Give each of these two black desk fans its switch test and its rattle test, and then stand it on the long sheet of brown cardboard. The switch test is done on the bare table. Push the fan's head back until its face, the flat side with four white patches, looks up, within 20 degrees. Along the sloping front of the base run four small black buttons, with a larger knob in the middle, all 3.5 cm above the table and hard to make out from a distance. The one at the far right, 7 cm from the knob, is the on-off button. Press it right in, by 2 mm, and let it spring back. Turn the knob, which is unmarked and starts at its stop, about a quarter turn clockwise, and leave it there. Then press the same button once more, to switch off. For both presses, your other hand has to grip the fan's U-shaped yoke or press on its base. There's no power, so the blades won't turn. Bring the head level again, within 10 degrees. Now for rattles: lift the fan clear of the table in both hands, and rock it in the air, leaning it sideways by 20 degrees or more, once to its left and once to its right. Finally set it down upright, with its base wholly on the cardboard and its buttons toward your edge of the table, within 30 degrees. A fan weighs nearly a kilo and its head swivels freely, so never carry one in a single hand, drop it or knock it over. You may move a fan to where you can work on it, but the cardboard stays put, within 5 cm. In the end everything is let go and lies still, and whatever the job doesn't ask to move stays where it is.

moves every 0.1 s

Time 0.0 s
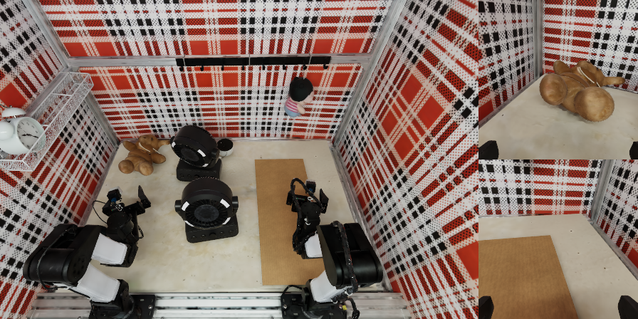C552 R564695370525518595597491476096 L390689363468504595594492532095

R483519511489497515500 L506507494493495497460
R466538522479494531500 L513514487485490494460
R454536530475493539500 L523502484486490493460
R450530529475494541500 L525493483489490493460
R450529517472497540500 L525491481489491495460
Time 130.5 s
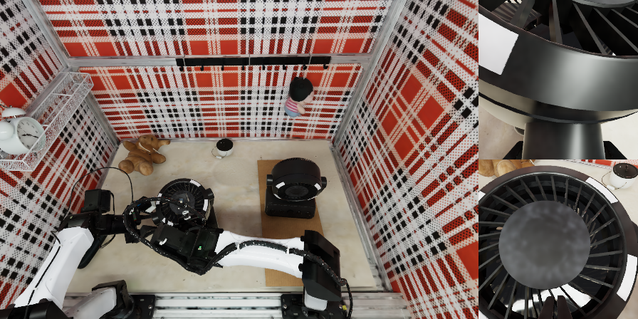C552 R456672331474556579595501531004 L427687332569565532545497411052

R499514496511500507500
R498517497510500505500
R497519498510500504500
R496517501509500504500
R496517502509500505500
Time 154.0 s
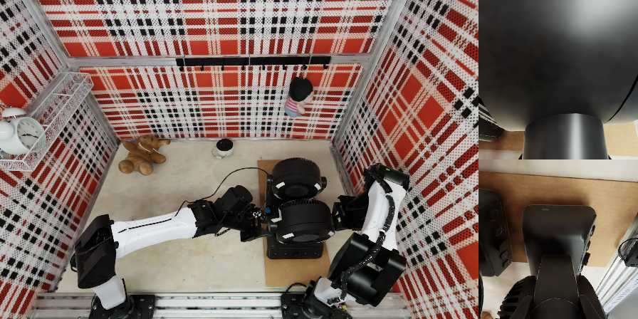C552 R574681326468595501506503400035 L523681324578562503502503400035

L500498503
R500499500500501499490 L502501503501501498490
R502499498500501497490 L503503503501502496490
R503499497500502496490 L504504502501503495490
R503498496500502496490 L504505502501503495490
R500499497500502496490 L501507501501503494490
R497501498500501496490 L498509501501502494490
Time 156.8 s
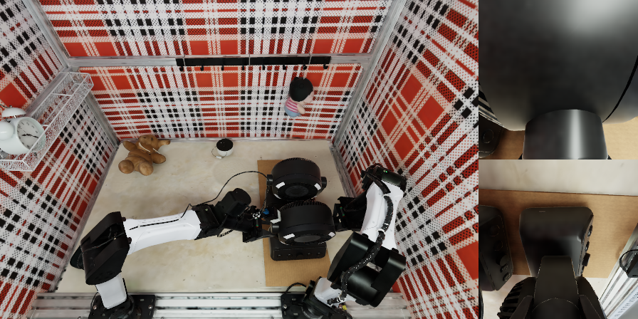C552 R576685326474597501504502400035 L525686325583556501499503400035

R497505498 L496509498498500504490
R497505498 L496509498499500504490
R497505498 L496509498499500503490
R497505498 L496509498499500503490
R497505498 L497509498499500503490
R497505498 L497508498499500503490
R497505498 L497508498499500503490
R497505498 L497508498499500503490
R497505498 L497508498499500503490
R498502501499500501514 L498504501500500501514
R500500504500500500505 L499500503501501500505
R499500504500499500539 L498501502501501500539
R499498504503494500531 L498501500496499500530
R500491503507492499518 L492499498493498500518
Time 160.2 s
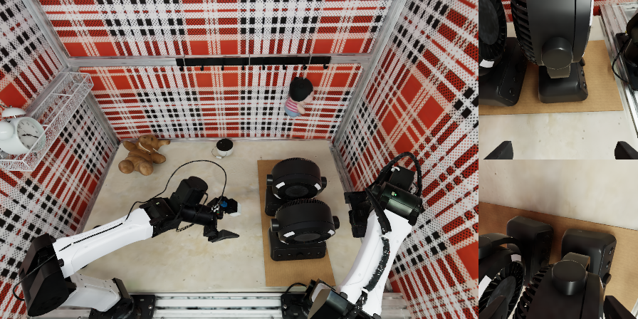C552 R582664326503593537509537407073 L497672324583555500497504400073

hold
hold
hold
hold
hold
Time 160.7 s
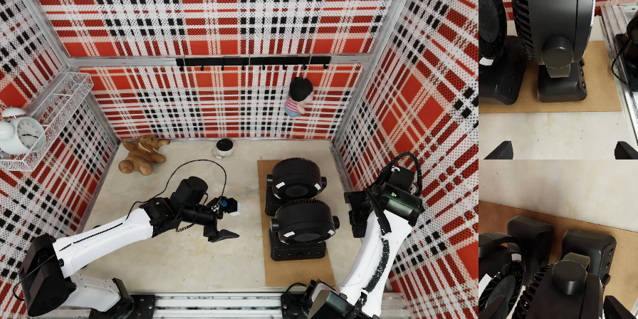C552 R582664326503593537510537408073 L497673324583555500498503400073

hold
hold
hold
hold
hold
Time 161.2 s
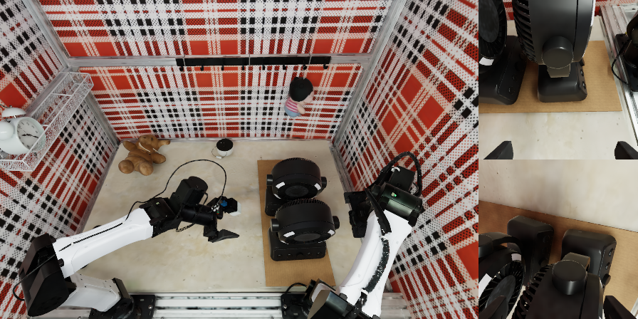C552 R582664326503593537510537408073 L497673324583555500498503400073

hold
hold
hold
hold
hold
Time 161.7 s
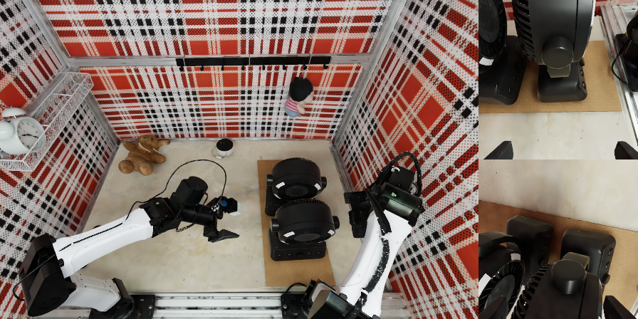C552 R581664326503593537510537408073 L497673324583555500498503400073

done
